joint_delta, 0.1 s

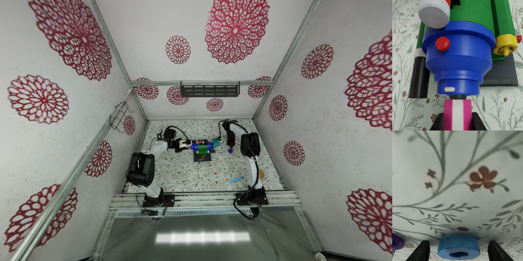R joints 11 139 115 -76 15 -63, 432 -266 14, -8 -29 -95, 97 -25 0, 57. L joints -11 95 59 -25 39 72, 346 130 111, 25 -69 -67, -95 -5 -31, 26. Camera -137 65 878, 65 -1 -76, -2 -100 0

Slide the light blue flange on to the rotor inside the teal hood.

R499496499500499498501 L500500500500500500474
